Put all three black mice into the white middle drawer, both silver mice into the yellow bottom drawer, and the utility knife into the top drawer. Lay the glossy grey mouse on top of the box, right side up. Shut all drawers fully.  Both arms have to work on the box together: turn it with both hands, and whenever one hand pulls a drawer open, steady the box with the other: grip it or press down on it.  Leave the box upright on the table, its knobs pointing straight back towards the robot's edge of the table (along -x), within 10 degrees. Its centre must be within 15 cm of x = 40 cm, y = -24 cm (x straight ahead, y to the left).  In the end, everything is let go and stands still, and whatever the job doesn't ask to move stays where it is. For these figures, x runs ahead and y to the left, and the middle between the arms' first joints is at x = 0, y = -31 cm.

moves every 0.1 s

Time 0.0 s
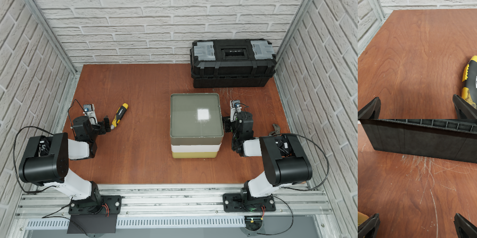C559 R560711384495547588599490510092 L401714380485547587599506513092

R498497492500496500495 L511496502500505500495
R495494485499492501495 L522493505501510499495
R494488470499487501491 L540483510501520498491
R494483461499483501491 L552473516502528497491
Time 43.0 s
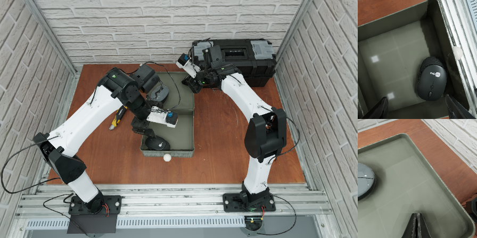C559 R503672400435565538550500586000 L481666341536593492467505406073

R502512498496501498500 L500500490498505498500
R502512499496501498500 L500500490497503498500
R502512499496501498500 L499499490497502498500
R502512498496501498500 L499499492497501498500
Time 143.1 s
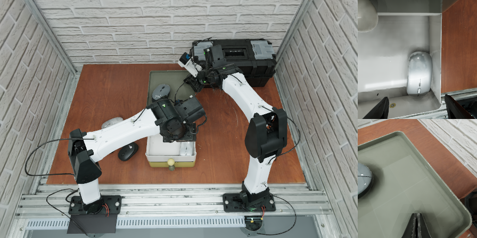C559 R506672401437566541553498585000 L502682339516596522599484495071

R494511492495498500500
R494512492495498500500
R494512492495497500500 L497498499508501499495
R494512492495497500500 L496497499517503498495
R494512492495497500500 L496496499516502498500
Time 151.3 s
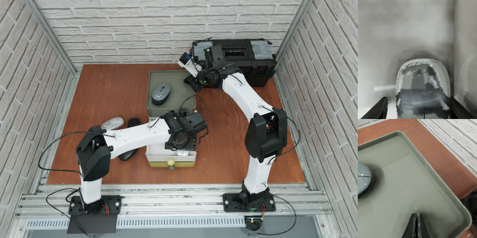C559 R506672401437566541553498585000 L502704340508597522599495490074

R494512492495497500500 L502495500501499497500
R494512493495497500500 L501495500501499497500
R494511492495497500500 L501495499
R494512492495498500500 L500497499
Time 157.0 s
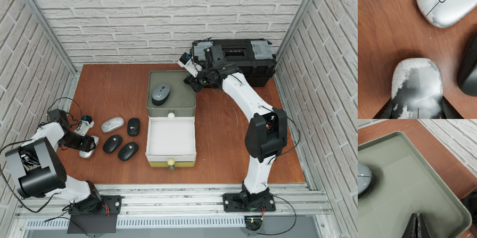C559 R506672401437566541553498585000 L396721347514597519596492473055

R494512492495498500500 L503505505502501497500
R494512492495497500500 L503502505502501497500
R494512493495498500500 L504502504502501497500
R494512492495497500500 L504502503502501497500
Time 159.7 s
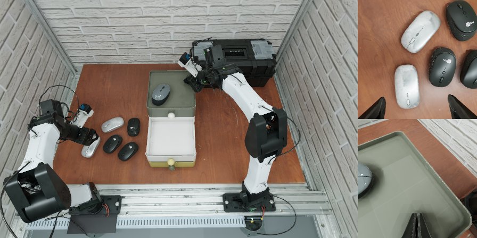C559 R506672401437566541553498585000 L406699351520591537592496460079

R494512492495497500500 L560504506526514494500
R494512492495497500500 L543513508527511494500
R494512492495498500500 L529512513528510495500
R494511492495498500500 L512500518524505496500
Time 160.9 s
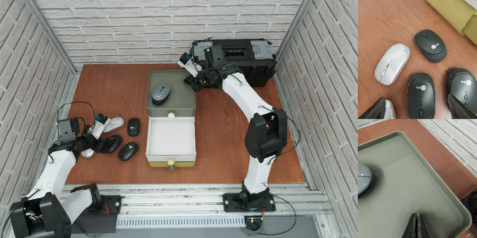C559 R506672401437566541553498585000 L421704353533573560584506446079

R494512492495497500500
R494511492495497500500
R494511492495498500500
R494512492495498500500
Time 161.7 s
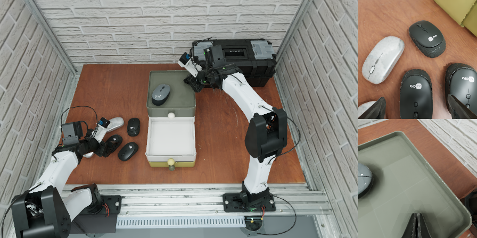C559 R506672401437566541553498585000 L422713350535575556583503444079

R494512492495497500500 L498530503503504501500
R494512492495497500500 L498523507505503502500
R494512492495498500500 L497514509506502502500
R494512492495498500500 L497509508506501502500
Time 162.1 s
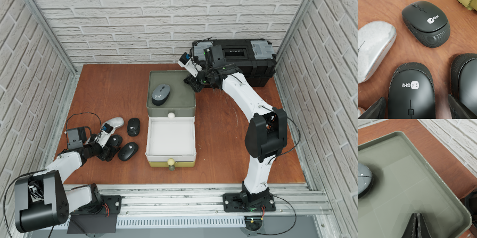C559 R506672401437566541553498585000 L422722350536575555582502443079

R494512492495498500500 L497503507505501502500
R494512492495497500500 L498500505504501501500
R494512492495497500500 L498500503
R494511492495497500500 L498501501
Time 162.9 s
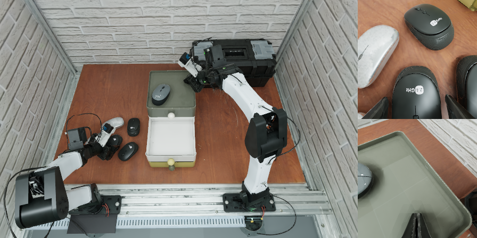C559 R506672401437566541553498585000 L422722352536573558581506442071

R494512493495497500500 L499501499500500500491
R494512492495497500500 L500500499500500500491
R494512492495498500500 L500500499500500500491
R494512492495498500500 L500500500500500500491
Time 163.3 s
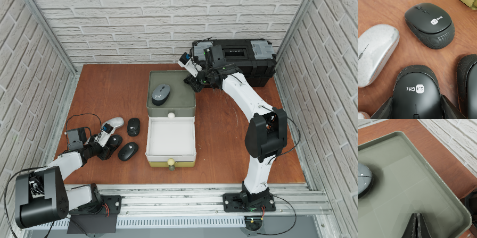C559 R506672401437566541553498585000 L422722352536573558581506442059

R494512492495498500500 L500500500500500500491
R494512492495497500500 L500500500500500500491
R494512492495497500500 L500500500500500500495
R494512492495497500500 L500500500500500500495
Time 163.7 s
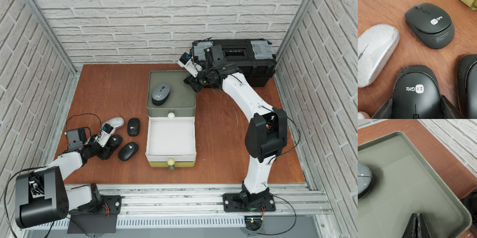C559 R506672401437566541553498585000 L422722352536573558581506442058

R494512492495498500500 L500489500500500500495
R494511492495498500500 L499478500500500500506
R494512492495498500500 L499457501
R494512492495497500500 L498440504
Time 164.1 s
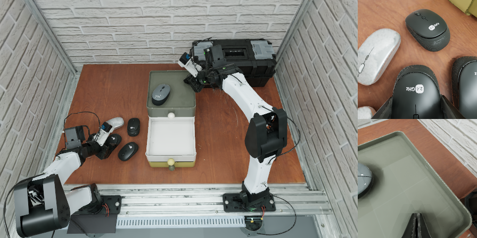C559 R506672401437566541553498585000 L422715352536573558581506442058

R494512492495497500500 L510434499500502500500
R494512492495497500500 L523440489497505499500
R494511492495498500500 L540453479494506499500
R494512492495498500500 L548461476493505499500
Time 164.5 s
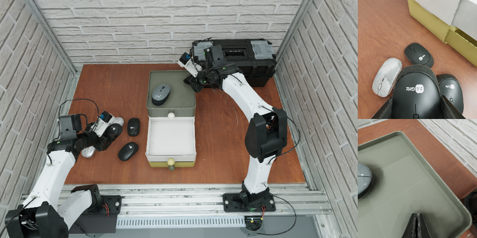C559 R506672401437566541553498585000 L431696351542570558575509435058

R494512492495498500500 L550465478494502500500
R494511492495497500500 L548465483495499501500
R494512493495497500500 L548466490497496501500
R494512492495497500500 L548466495499495501500
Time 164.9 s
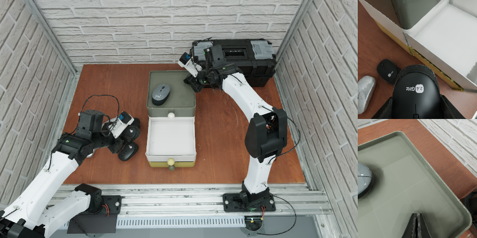C559 R506672401437566541553498585000 L451686344548573548566506425058

R494512492495498500500 L549470500500494501500
R494512492495498500500 L550473504501493501500
R494512492495498500500 L553476509502494500500
R494511492495497500500 L556478513503495499500
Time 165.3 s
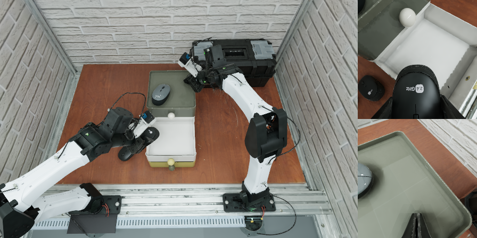C559 R506672401437566541553498585000 L471682341549576542561504421058

R494511492495497500500 L557485520504497498500
R494512492495497500500 L559489525506499497500
R494511492495498500500 L548495527507501496500
R494512492495498500500 L539497526507503495500
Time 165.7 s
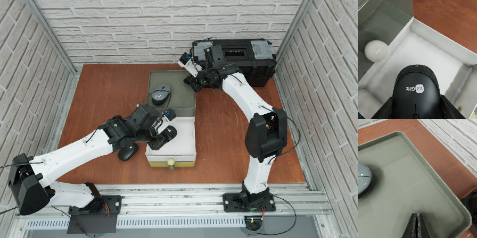C559 R506672401437566541553498585000 L487685345548579538558504419058

R494512492495498500500 L524491521507501494500
R494512492495497500500 L517484515507501494500
R494511492495497500500 L512479512507500494500
R494511492495497500500 L509479511507499495500
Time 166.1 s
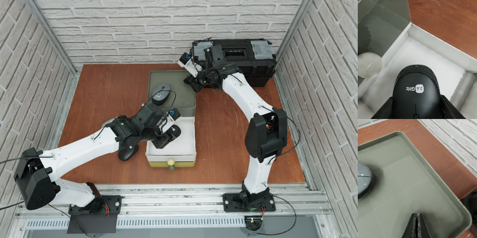C559 R506672401437566541553498585000 L490687347550578538557504418058

R494512492495498500500 L508481510506499496500
R494512492495498500500 L507482510506499496500
R494512492495498500500 L506484509505499496500
R494512492495497500500 L503491506504499498500
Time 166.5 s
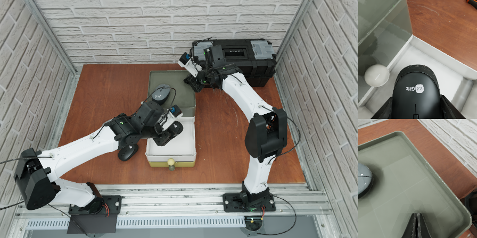C559 R506672401437566541553498585000 L492683348553575541557505418058

R494512493495497500500 L501496503
R494511492495497500500 L499499502
R494512492495498500500
R494511492495498500500
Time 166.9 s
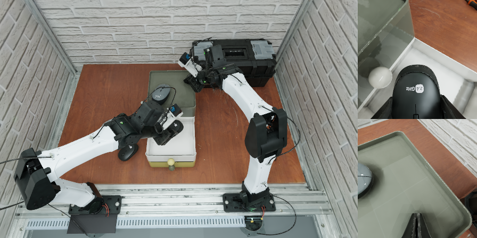C559 R506672401437566541553498585000 L492682349553574543557506418058

R494512492495498500500
R494512492495497500500
R494512492495497500500
R494512492495497500500 L503509503
R494512492495498500500 L505519507
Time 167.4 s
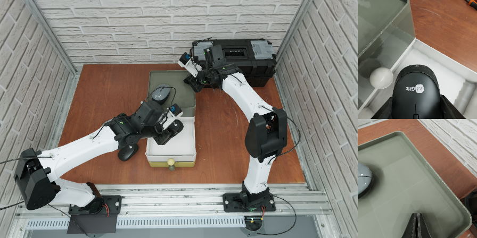C559 R506672401437566541553498585000 L492682350553573543557507418058

R494511492495498500500 L507532511499499500500
R494511492495498500500 L507545513
R494512492495497500500 L504548513498499502500
R494512492495497500500 L503542512
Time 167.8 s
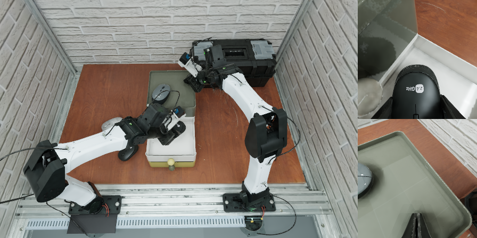C559 R506672401437566541553498585000 L495693354552574543558507419058

R494511492495497500500 L503532511
R494511492495498500500 L503526510
R494511492495498500500 L501522507
R494512492495498500500 L499522504
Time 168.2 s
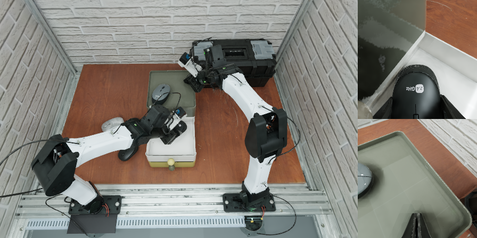C559 R506672401437566541553498585000 L496698358552572545559508420058

R494512492495497500500 L498518500
R494512493495497500500 L498516498
R494512492495498500500 L497514497497500501500
R494512492495498500500 L497513497497500501500
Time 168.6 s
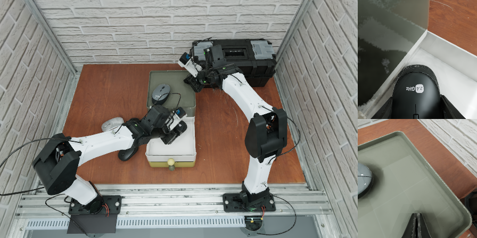C559 R506672401437566541553498585000 L496699358552572546559508420058

R494512492495498500500 L497513497497500501500
R494512493495497500500 L497513497497500501500
R494512493495497500500 L497512496497500501500
R494512492495497500500 L497509496497501501500
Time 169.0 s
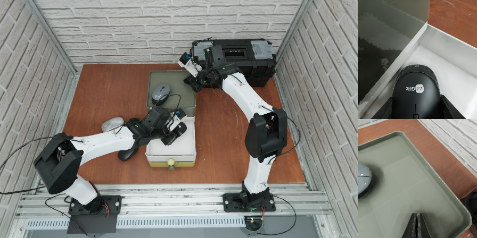C559 R506672401437566541553498585000 L496702358552573545559508420058

R494511492495498500500 L498504498
R494512492495498500500 L499503498
R494512492495498500500 L499503498
R494512492495497500500 L499502498
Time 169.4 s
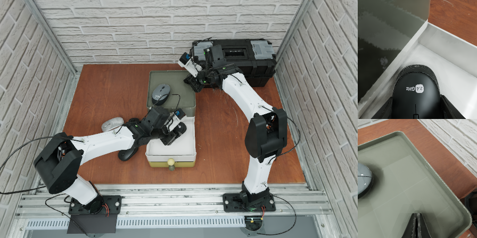C559 R506672401437566541553498585000 L496702358552573544559507419058

R494511492495497500500 L499503498
R494511492495497500500 L499502498
R494512492495498500500 L499502498
R494511492495498500500 L499502498
R494512492495498500500 L499502498
R494512492495497500500 L499502498
R494512493495497500500 L499502498
R494512492495497500500 L499499500
R494511492495498500500 L499497501
R494511492495498500500 L499497501499500501514
R494512492495498500500 L499497501499500501512
R494512492495497500500 L499496502500500500507
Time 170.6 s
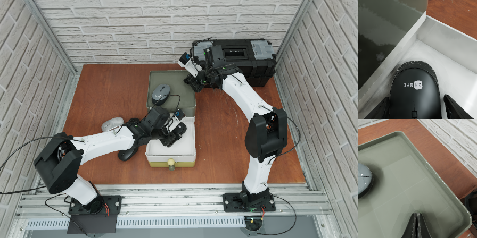C559 R506672401437566541553498585000 L495703357551575542558506419069

R494511492495497500500 L502493504
R494511492495497500500 L502491506
R494512492495498500500 L502492505
R494512492495498500500 L501484501
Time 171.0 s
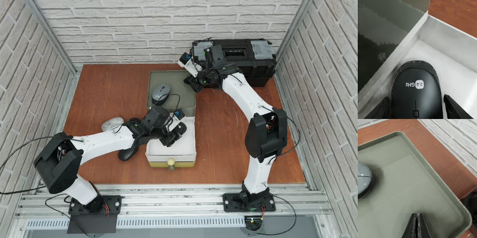C559 R506672401437566541553498585000 L495703357551575542558506419069

R494512492495498500500 L500478495
R494512492495497500500 L496462487
R494512492495497500500 L493446480
R494512492495497500500 L485434477502499499511
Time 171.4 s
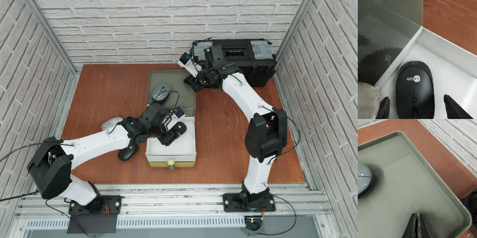C559 R506672401437566541553498585000 L494693354553574542557506418071

R494512492495498500500 L477434475501498499511
R494512492495498500500 L455458477493492505507
R494512492495498500500 L438477479486487510500
R494512492495497500500 L426500481481484513500
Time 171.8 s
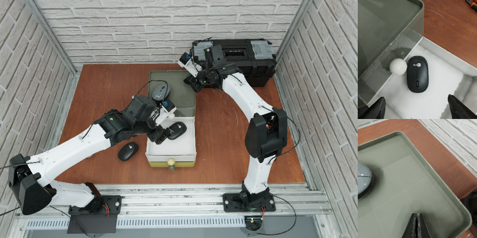C559 R506672401437566541553498585000 L483677350549576543562504422080

R494512492495497500500 L420513481478483514500
R494511492495497500500 L422524479478484513500
R494512492495498500500 L427529478479486512500
R494512492495498500500 L434539479480488511500
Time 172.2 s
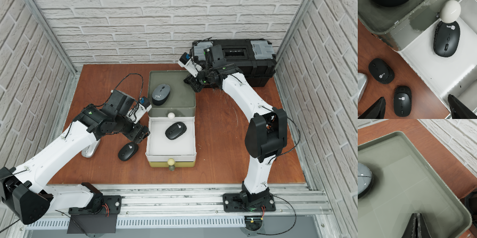C559 R506672401437566541553498585000 L460681348532588535577498436080

R494512492495498500500 L439548479479489511500
R494512492495497500500 L450554481480490510500
R494512492495497500500 L460555484481491509500
R494512492495497500500 L475550487486495507500
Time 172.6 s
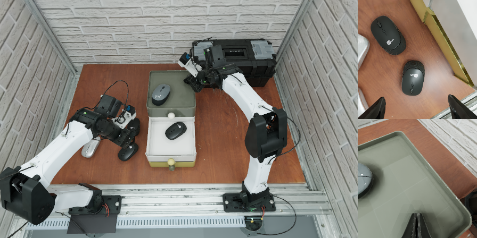C559 R506672401437566541553498585000 L444694345520595523584495447080

R494512492495498500500 L486542491491498504500
R494512492495498500500 L495524495
R494512492495498500500 L498512499
R494512492495497500500 L499506499
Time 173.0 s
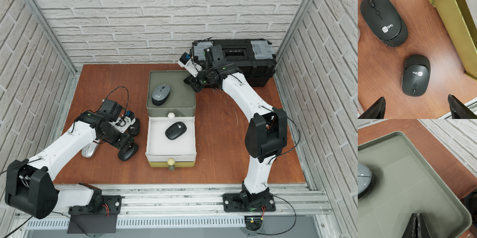C559 R506672401437566541553498585000 L441704344516597516586494449080

R494512492495497500500 L499506497
R494512492495497500500 L498506495
R494512492495498500500 L498506494
R494511492495498500500 L498505494
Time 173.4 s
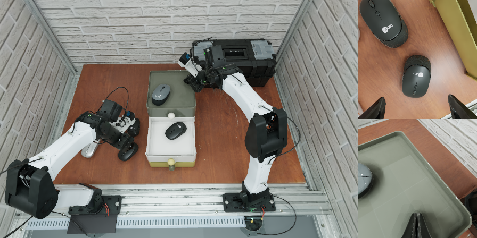C559 R506672401437566541553498585000 L441705343516597516586494449080

R494512492495498500500 L499503496
R494512492495497500500 L500501498
R494511492495497500500
R494512492495497500500
R494512492495498500500
R494511492495498500500
R494512492495498500500 L500511499501503500500
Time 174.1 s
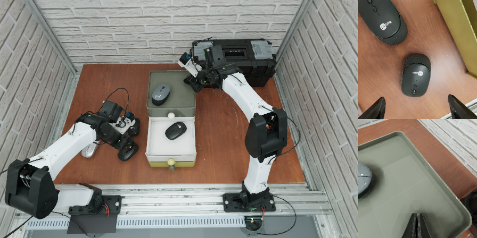C559 R506672401437566541553498585000 L441705343516598515585494448080

R494512492495497500500 L501522499501506500500
R494512492495497500500 L501532499501509500500
R494512492495497500500 L503534503502510499500
R494512492495498500500 L504531507503508499500
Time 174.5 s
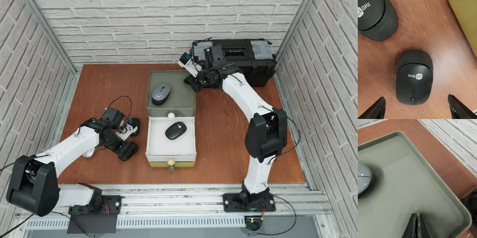C559 R506672401437566541553498585000 L440714340516598512582493443080

R494511492495498500500 L504527509503505499500
R494512492495498500500 L504519510504503498500
R494512492495497500500 L504514510504502498500
R494512492495497500500 L503507508503501499500
